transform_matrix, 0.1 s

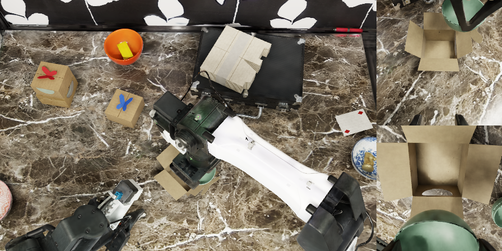R 246 -12 147, 0 1 -100, 73 -69 -1, 69. L 155 128 158, 55 -52 -65, -69 -72 0, 30. Camera -1 -3 939, 40 2 -92, 1 -100 -2
right matrix: 0.688 0.725 0.001 0.246 0.725 -0.688 0.009 -0.012 0.007 -0.006 -1.000 0.147; gripper: 0.069
left matrix: 0.469 -0.689 0.553 0.155 -0.449 -0.725 -0.522 0.128 0.760 -0.003 -0.649 0.158; gripper: 0.030

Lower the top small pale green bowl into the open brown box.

right matrix: 0.687 0.727 0.006 0.247 0.727 -0.687 0.010 -0.011 0.011 -0.002 -1.000 0.147; gripper: 0.064
left matrix: 0.469 -0.689 0.552 0.155 -0.450 -0.725 -0.522 0.128 0.760 -0.004 -0.650 0.158
